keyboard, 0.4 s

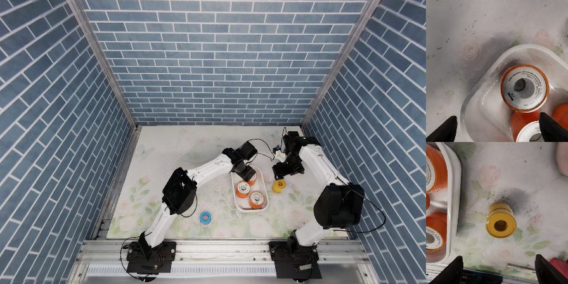R 347 763 411, 1 100 -1, 94 0 33, 77. L 158 804 465, 30 90 32, 70 2 -71, 92. Camera 901, 1 78 63, 100 -1 0

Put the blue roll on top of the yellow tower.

R> a46 r3 s18 q1 j1 x1 L> a44 r7 w16 i1 q5 l1
